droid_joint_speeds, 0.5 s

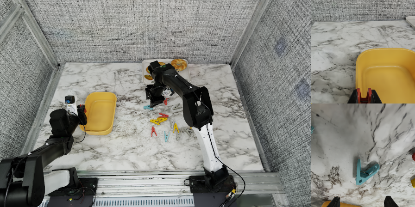R joints 27 135 119 -66 -19 96, 410 -33 58, -4 33 -94, -93 -35 -8, 48. L joints 5 68 15 33 9 2, 341 303 117, 94 -9 -34, -8 -100 3, 15. Camera -158 -32 886, 56 -3 -83, -2 -100 2

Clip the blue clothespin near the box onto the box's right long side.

[0.01, 0.01, 0.00, 0.00, 0.00, -0.01, 0.47, 0.01, 0.02, 0.00, -0.01, -0.02, -0.01, 1.00]
